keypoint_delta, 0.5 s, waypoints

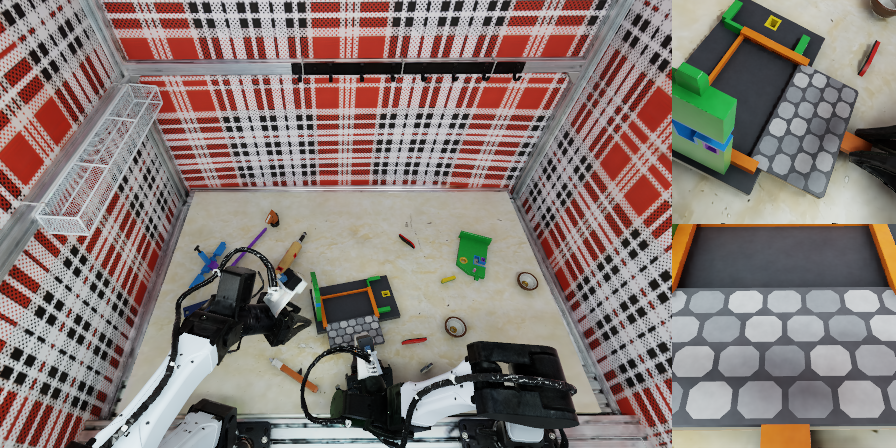R 60 856 290, -18 51 84, 98 0 21, 20. L -79 731 336, 71 62 33, 57 -23 -79, 39. Camera 886, 0 77 64, 100 0 0

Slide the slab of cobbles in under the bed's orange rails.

R495500520503501500495501499 L500500500503499497498501504
